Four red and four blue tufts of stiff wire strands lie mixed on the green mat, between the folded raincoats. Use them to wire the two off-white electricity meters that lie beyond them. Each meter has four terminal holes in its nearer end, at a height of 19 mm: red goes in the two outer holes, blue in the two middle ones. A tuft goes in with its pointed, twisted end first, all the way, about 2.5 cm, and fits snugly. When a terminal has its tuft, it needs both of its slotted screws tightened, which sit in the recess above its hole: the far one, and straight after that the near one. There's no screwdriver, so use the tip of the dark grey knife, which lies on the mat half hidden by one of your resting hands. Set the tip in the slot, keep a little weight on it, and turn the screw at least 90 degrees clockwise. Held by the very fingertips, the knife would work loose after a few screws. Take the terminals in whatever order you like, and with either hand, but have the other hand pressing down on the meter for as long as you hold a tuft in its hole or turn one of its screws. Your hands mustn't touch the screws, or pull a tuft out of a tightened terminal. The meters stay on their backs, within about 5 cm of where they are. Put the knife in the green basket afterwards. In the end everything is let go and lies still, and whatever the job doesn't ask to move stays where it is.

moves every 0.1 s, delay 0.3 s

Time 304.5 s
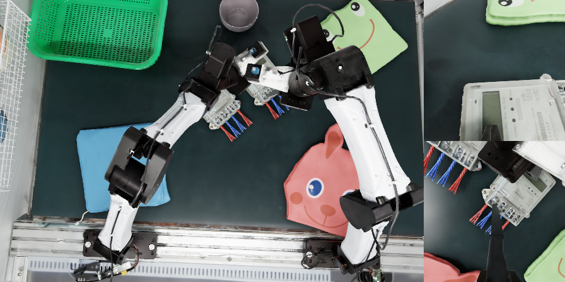C582 R547684308491598517524485596018 L534719336569557544553500415000

L497510495497501502500
R498499499 L497510495497501502500
R498499499501499500490 L497510495497500502500
R498499499 L497510495497500502500
L497510495497500502500
L497510495497500502500
L497510495497500502500
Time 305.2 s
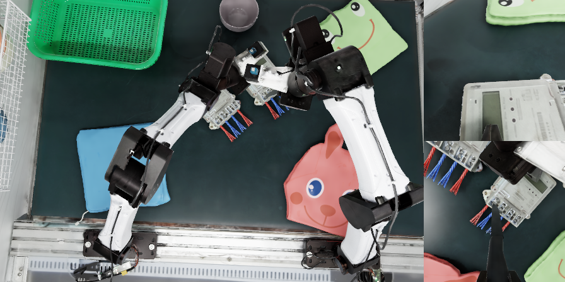C582 R547684308491598517523485596018 L534719336569557544553500415000

L497510495497501502500
L497510495497501502500
L497510495497500502500
L497510495497500502500
L497510495497500502500
L497510495497500502500
L497510495497500502500
